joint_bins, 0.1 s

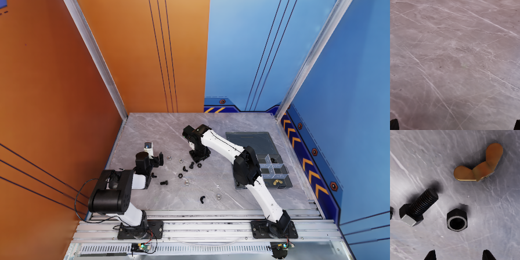R joints 45 141 131 -80 0 16, 333 29 65, 0 -1 -100, 48 -87 1, 42. L joints 0 91 20 44 -1 2, 377 305 70, 90 1 -44, -1 -100 -5, 95. Camera -123 56 875, 65 0 -76, 0 -100 0

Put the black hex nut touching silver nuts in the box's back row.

128 128 129 128 128 128 111 128 128 128 128 128 128 253
